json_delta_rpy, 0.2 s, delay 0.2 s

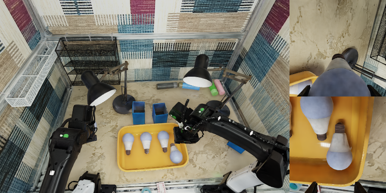R 185 -96 163, 7 11 -99, 8 -99 -11, 44. L 211 320 246, 62 18 -77, 74 18 64, 65. Camera -163 71 886, 65 0 -76, 1 -100 0

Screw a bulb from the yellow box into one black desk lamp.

{"right": {"position": {"x": -1.1, "y": 1.9, "z": -14.1}, "rotation": {"roll": -1.4, "pitch": 0.8, "yaw": 0.5}, "grip": 0.47}, "left": {"position": {"x": -0.6, "y": 22.6, "z": -1.6}, "rotation": {"roll": 0.3, "pitch": 5.0, "yaw": 6.5}, "grip": 0.58}}
